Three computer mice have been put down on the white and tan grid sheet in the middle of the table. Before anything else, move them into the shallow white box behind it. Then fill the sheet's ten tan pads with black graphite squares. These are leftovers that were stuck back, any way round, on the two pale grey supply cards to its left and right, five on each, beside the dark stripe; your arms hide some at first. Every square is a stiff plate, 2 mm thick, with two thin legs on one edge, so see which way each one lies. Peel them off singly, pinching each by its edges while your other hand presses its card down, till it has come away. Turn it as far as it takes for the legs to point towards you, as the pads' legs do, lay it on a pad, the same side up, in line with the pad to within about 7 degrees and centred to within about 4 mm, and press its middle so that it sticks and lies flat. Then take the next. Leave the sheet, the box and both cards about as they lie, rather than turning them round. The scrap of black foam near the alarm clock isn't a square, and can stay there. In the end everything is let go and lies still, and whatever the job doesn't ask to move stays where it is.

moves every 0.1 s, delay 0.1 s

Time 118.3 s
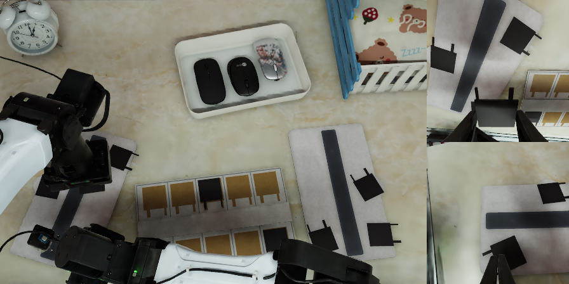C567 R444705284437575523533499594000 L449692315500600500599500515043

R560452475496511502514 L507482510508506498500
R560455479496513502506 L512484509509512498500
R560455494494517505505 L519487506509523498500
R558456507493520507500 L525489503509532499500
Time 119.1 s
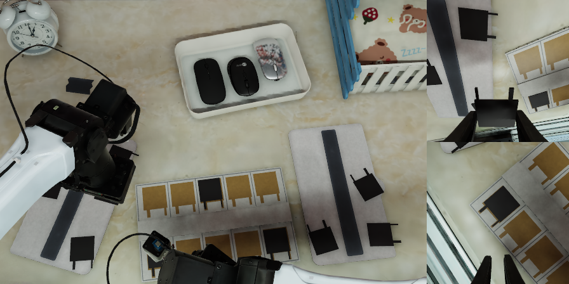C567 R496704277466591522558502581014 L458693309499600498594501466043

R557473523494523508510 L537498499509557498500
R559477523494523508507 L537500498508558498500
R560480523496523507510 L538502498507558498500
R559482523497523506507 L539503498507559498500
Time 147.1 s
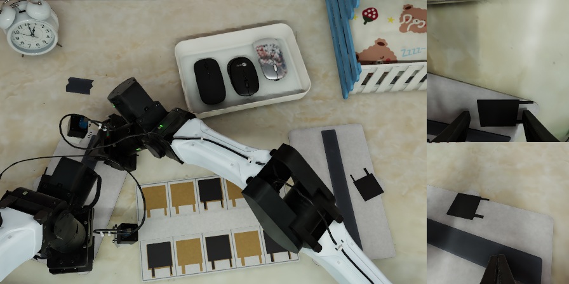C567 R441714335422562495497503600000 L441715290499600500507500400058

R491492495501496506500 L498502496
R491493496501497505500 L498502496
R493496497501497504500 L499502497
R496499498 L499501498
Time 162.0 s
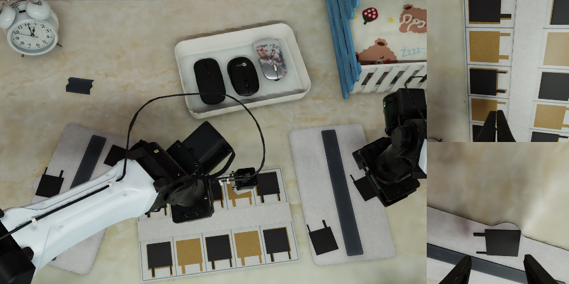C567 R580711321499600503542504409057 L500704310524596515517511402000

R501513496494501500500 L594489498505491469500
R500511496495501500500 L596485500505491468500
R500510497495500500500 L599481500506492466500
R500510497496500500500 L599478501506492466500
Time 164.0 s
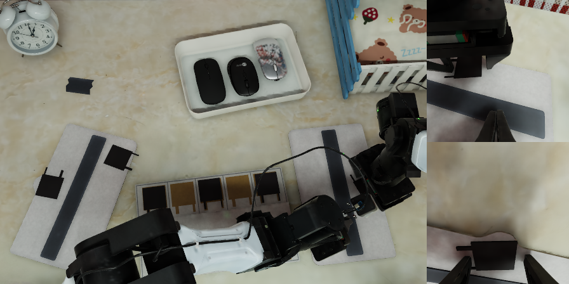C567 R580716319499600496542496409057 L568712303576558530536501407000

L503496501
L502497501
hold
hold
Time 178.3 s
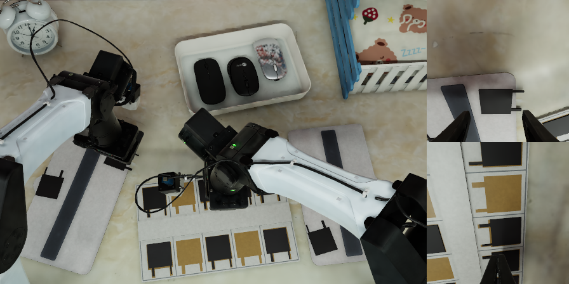C567 R504708313484598509495490599000 L455710336500600504593501463058

R415485475505518541500 L498509500
R415477480504518542500 L499507500498499500500
R415472482504517543500 L499506500
R416471483502516543500 L499506500498499500500
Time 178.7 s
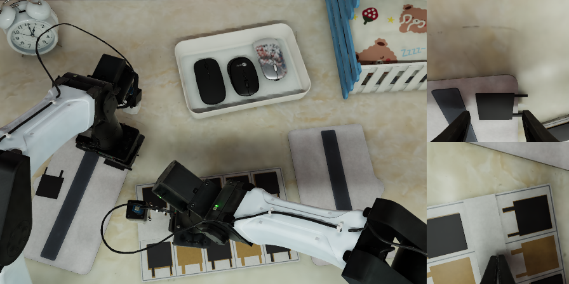C567 R481712299455588516513489599000 L454713335499600500593501463058

R419475482501515542500 L498505501
R418482486499514538500 L498504501
R416483491499513535500 L498502501500499501500
R416480507500511528500 L498501502
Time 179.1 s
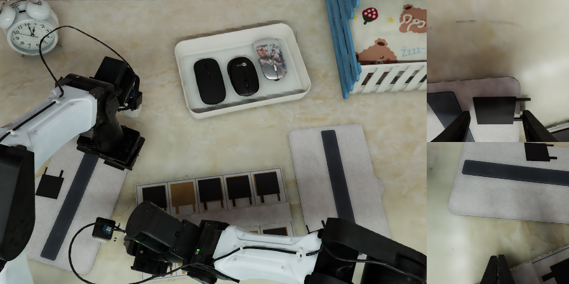C567 R461714291436574519522495597000 L454715334499600499593501463058

R416472521502509523500 L498502501
R432477525502507515500 L499502501499499500500
R447483522501506510500 L499503501
R464488515501504506500 L499502501
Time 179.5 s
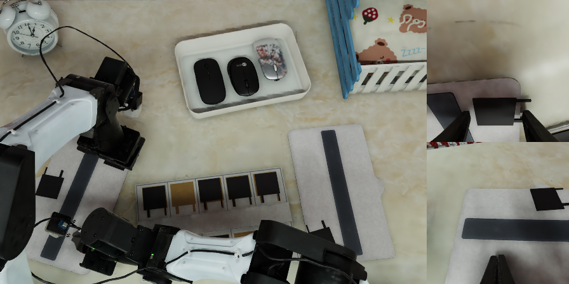C567 R437714295425562523528499596000 L454715334499600499593501463058

R474491511500504504500 L499501501
R485492508500503503500 L499501501
R491490506501503503500 L499501501
R494488505501503504500 L499501501
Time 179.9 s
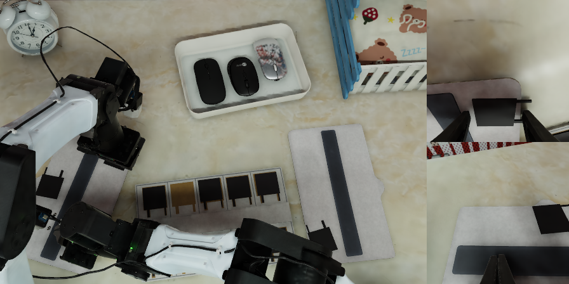C567 R430715297425562523529500596000 L454716334499600498593501463058

R494486505501503505500 L499501501
R493485505501503505500 L499501501
R493485505502503505500 L499501501
R493486504502502505500
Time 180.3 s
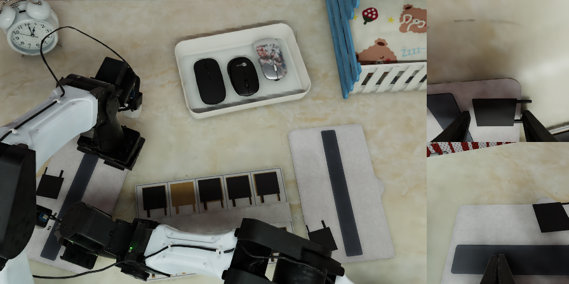C567 R430715297425562523530500595000 L454716334499600498593501464058

R494488503501502505500
R495490502501501504500
R496492501
R498494500
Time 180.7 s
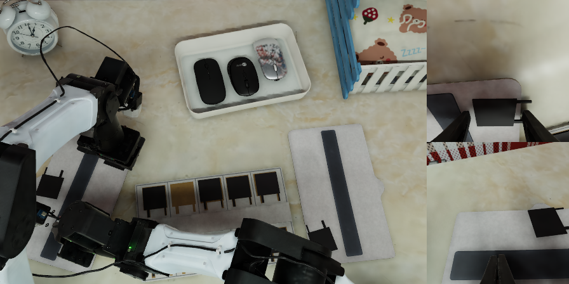C567 R429713298424559526532500595000 L454716334499600498593500464058

R499496499
R500498499
R500498498
R500499498
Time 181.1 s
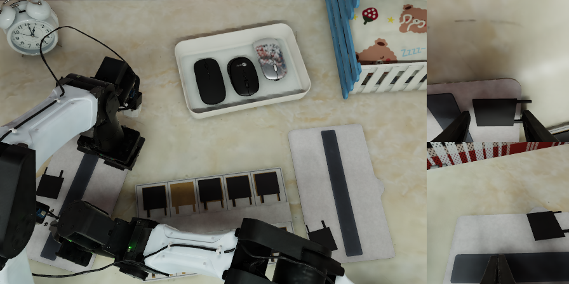C567 R428712298423558526532500595000 L454716334499600498593500464058

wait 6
R501508500 L499502500
R501516500 L499504500
R505525499 L499504500
R509535497 L499504500
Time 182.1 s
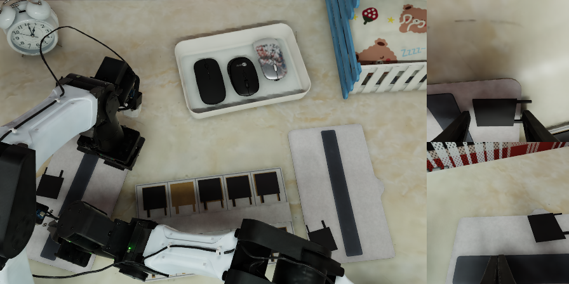C567 R428711298422557526532500595000 L454716334499600498593500464058

R511536497499500497500 L499504499
R508531498499500496500 L499504499
R505521499 L499504499
R505520499499500497500 L499504499
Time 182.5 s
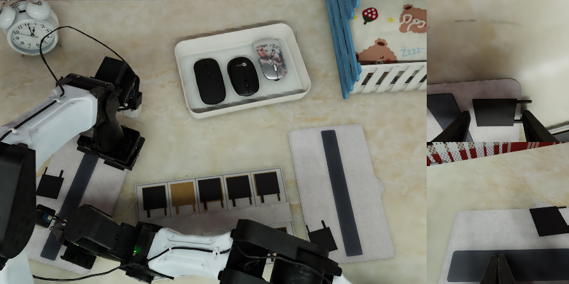C567 R429715298422556526532500595000 L454716334499600498593500464058

R505520499499500497500 L499504499499501501478
R505520499499500497500 L499504499499500501478
R505519499499500497500 L500504498499501500488
R506519498499500496500 L502504497499501500494
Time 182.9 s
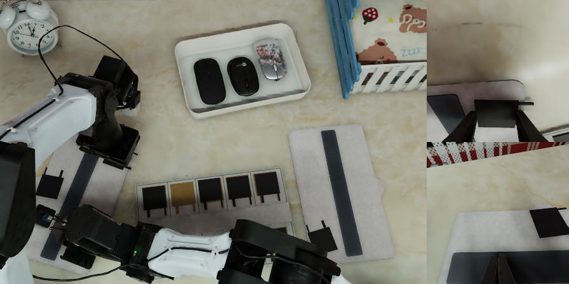C567 R428715298421555526532500595000 L453716335499600498594501465043

R507519498498500495500 L502504497499501500494
R508519498498500494500 L502504497499501500494
R508518498498500494500 L502504497499501500504
R508518498498500494500 L502504497
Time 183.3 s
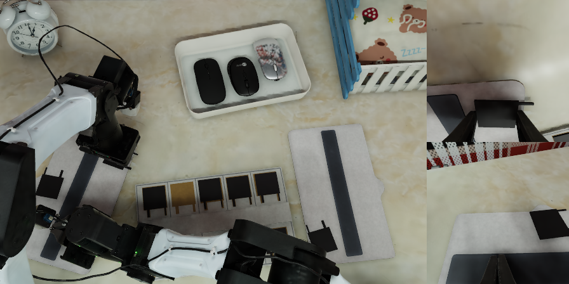C567 R428715298420553527532500595000 L453716335499600499594501465043

R508518498498500494500 L502500499500501500500
R508517498498500494500 L503497500502501499500
R507517498498500494500 L503493501503501499500
R506515498498500495500 L503489502504501499500
R506515498498500495500 L504485503505501498500
R506515498499500495500 L504480504506501498500
R507515498499500495500 L504475504506501498500
R507515498498500495500 L504469504506501498500
R501504500499500497500 L504464504506501498500
R495493502500500499500 L505459504506502498500
R495487502 L505458504506502498500
R495480502 L504460502505502498500
R499464501 L504462500504501498500
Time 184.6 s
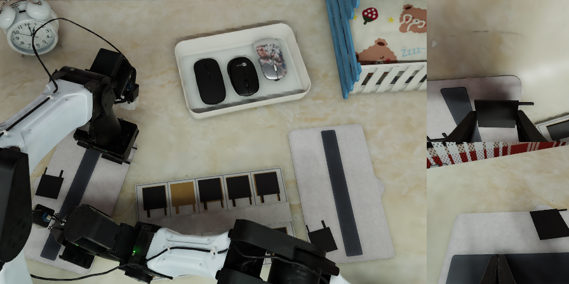C567 R428715298421555526532500595000 L454711336499600500594501465043

R501445500 L504464499504501499500
R507424498500501503500 L504464499504502499500
R511404497500502507500 L504465498505502499500
R523402493498504510500 L504465499505502498500
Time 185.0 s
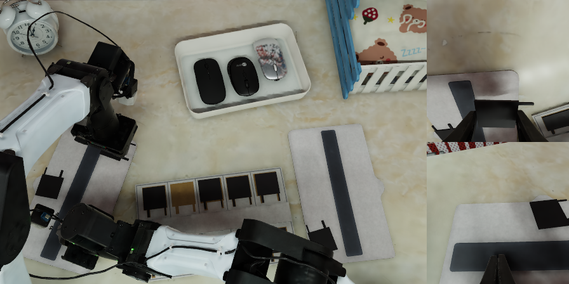C567 R434715296429566524532501595000 L453706337499600500594501465043

R531400491496507513500 L504466499505502498500
R541411488494510512500 L505468500505502498500
R544424486493511511500 L504469499505502498500
R547436486492513510500 L504470499505502499500
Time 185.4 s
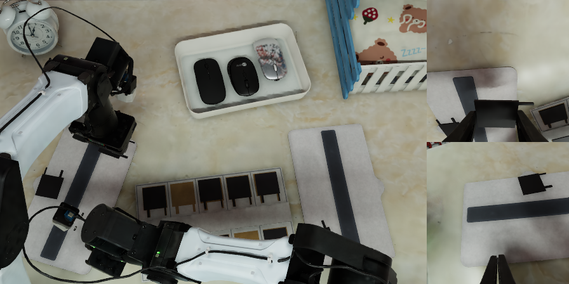C567 R453705291436574522540507591000 L453704337499600500594501465043

R548443486492514509500 L504470499505502499500
R549448492487521510514 L504471500505502498500
R550451499482528512508 L505473500505502498500
R550456508477538514510 L510471493505506498500
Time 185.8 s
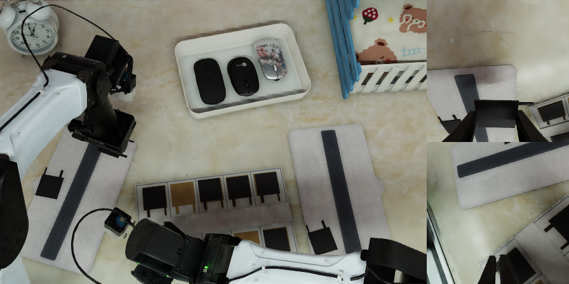C567 R473705284447582521554514583007 L453703337499600500594501465043

R550462515474544514500 L515469487505510498500
R549465521474550514512 L524471474505518498500
R548467520474552514509 L532476463504524499500
R548468518476553515512 L540485449503532499500
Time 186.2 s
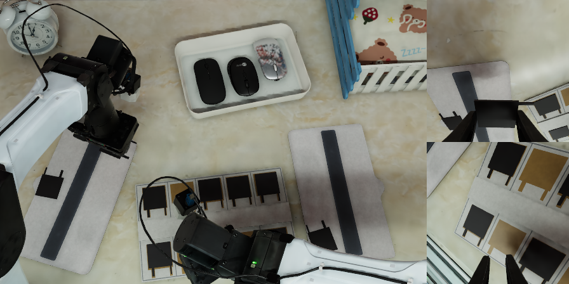C567 R499706286462591519588528539021 L458699332499600501589501455043

R548470517478554514508 L545491446503536499500
R549473517480555513513 L546495444504538498500
R549475518483555512509 L547496446505539497500
R550478518486556511512 L547497448505539497500
